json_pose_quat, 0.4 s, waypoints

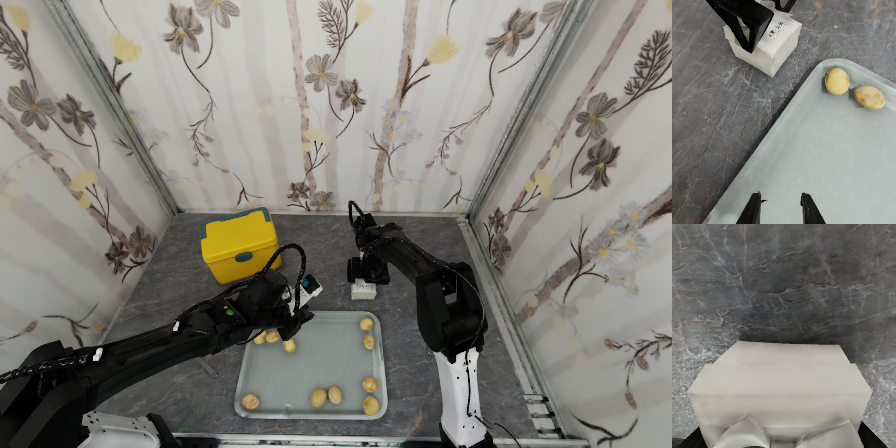R 418 -135 51, 10 10 -99, 3 -99 -10, 72. L 281 22 120, 38 -58 -72, -83 -56 0, 23. Camera -44 -50 803, 68 0 -73, 1 -100 1
{"right": {"position": [0.418, -0.135, 0.051], "rotation": [0.052, -0.997, -0.010, -0.049], "gripper": 0.072}, "left": {"position": [0.281, 0.022, 0.120], "rotation": [0.177, 0.819, -0.435, 0.329], "gripper": 0.023}}

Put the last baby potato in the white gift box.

{"right": {"position": [0.417, -0.134, 0.047], "rotation": [0.002, -1.000, -0.004, -0.012], "gripper": 0.069}, "left": {"rotation": [0.177, 0.820, -0.434, 0.329]}}
